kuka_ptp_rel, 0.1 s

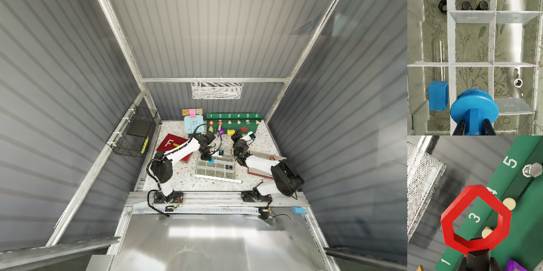R joints 30 81 34 50 42 55, 393 -204 242, 98 -21 2, -10 -54 -84, 16. L joints -45 101 87 -65 16 52, 225 11 137, -7 -32 -95, -99 16 2, 16. Camera -147 49 897, 61 1 -79, -1 -100 -2

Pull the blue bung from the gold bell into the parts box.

R: PTP_REL {A1 0.10, A2 0.14, A3 0.06, A4 0.15, A5 0.30, A6 -11.68}
R: GRIP(0.0)
L: GRIP(0.0)
